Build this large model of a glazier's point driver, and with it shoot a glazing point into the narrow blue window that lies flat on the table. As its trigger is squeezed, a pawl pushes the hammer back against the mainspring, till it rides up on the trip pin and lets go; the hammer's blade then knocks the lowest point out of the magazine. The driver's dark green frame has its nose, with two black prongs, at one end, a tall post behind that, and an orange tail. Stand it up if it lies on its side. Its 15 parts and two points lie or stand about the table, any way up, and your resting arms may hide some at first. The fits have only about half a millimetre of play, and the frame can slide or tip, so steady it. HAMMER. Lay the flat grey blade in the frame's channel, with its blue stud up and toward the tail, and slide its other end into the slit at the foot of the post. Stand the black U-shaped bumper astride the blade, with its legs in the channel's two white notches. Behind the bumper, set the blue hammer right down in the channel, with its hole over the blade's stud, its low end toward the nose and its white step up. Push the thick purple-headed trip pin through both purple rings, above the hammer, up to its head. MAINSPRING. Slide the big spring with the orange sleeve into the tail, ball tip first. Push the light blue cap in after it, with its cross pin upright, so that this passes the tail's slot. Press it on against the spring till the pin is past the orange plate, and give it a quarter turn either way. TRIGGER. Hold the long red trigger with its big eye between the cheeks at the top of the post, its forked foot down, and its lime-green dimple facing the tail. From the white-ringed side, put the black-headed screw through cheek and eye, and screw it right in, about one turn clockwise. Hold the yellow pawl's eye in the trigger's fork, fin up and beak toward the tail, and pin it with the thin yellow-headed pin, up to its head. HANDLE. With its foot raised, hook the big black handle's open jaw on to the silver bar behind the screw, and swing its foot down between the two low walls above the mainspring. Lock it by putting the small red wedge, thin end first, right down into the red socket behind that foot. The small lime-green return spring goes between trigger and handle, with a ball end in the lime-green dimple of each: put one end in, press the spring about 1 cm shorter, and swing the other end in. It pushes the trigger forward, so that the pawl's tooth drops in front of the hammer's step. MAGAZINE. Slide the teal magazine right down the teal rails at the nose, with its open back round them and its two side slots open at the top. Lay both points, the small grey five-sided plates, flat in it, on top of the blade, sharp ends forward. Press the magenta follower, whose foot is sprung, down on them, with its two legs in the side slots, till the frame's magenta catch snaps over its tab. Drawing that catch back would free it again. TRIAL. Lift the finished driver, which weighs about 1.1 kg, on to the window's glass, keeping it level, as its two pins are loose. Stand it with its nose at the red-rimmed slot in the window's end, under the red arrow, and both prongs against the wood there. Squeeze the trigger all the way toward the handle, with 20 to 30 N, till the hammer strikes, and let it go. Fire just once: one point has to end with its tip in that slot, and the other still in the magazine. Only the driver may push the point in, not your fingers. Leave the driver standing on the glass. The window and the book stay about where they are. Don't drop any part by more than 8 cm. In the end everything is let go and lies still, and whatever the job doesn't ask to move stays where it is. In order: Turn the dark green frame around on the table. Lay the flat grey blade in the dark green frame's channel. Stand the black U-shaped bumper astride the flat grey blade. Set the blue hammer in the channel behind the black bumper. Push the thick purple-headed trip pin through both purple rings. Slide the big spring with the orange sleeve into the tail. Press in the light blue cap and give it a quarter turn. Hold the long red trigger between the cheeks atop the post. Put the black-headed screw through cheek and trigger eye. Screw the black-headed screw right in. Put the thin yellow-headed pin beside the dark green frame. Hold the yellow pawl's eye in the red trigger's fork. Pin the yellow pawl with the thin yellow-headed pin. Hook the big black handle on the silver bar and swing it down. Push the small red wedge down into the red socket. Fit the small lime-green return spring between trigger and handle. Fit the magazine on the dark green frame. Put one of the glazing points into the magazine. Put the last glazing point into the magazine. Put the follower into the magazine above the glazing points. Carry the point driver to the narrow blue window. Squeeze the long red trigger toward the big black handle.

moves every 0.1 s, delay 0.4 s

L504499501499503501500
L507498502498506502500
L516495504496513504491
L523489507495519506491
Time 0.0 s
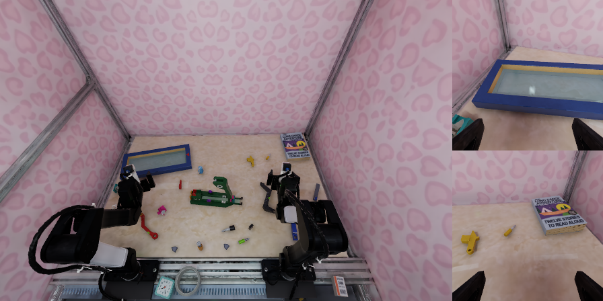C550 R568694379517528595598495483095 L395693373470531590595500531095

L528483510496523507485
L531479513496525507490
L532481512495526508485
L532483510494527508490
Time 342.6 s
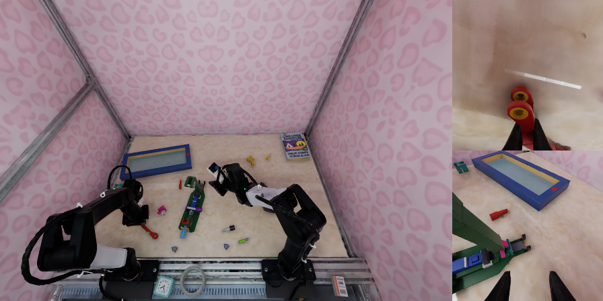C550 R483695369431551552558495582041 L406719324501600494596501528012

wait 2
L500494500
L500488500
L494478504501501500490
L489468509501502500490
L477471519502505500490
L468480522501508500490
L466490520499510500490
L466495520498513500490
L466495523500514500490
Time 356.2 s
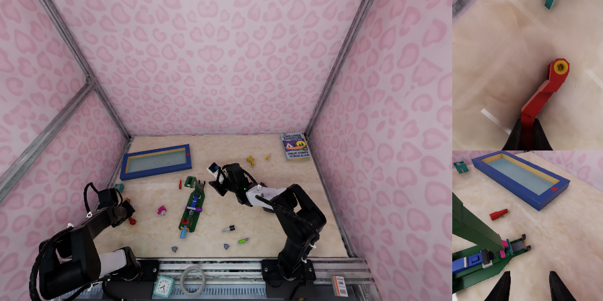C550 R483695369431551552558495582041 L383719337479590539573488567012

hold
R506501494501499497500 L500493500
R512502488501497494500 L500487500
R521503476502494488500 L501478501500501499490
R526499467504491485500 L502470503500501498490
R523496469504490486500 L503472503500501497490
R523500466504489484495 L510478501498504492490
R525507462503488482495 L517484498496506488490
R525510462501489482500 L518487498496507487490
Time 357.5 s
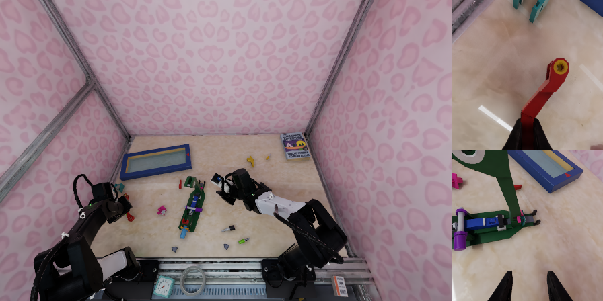C550 R494696354437562546542479588037 L386708338488591539575483564012

R522516459501488477495 L540488497496512479490
R520518457501487476500 L549487496496513478490
R520518460501487476500 L554488496496513478490
R520517468501490479500 L550491495496511480490
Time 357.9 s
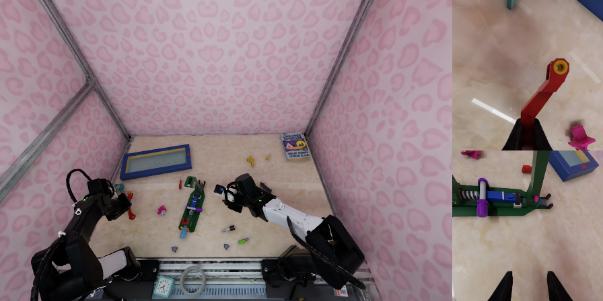C550 R500696345442570542529470591035 L391704338503593537577474558012

R521517469501491479500 L549491495495509480490
R521516468502491479500 L549490495495508480490
R520513471502492481500 L546489496496507481490
R520516471502491480500 L547490496495507480490
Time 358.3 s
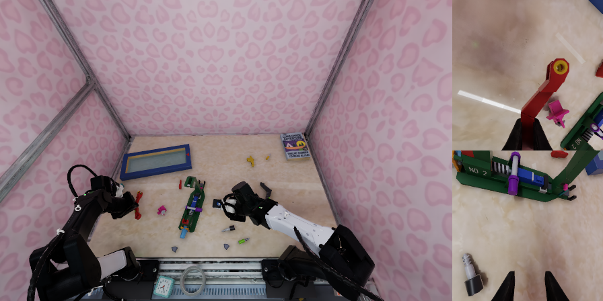C550 R502698333451579537510463592032 L404701337524591533578462549012

R521519472502492479500 L547492496495507480490
R519519474501493481500 L543494496495506481490
R519518481501495484500 L538496496496505482490
R518515488501497487500 L533499497496505484490
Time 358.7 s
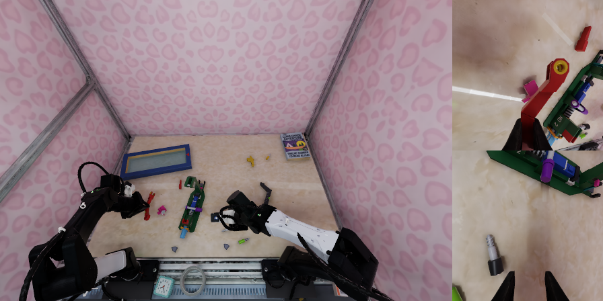C550 R504701326458584535496460591032 L415700336539588528577453543012

R516514491500498489500 L530501496496505485490
R513513491500498490500 L527502495495504486490
R512512492500498491500 L523501495496503488490
R512511493499499492500 L519500496497502490490
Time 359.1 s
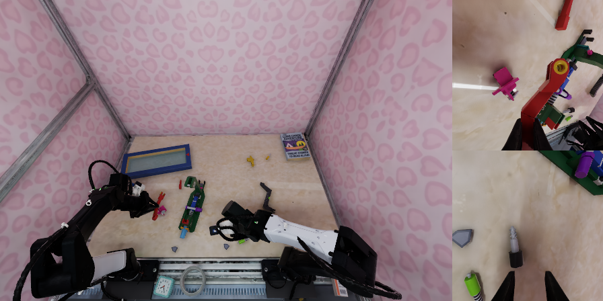C550 R506705319467588534482459589032 L427699335554581522572442538012

R512509495499499493500 L517500495497502491490
R511507496499500494500 L516501495496502491490
R511507496499500494500 L517502495496502491490
R511507495499500494500 L517502494495502491490
